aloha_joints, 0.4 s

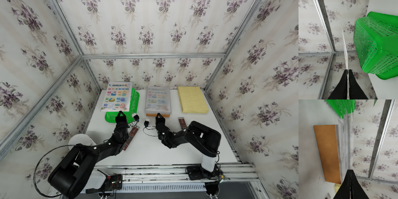R joints 46 113 39 59 49 -80, 378 -71 106, 99 -3 -13, 13 0 99, 2. L joints -31 88 26 56 -41 86, 377 203 178, 98 19 -6, -6 0 -100, 2. Camera -40 43 786, 65 -6 -76, -10 -99 0
[-0.537, 1.534, 0.451, 0.984, -0.713, 1.507, 0.02, 0.811, 1.980, 0.685, 1.036, 0.848, -1.389, 0.02]

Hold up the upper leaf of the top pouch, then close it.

[-0.537, 1.534, 0.451, 0.984, -0.713, 1.507, 0.00, 0.765, 1.717, 0.866, 0.449, 0.773, -1.289, 0.00]
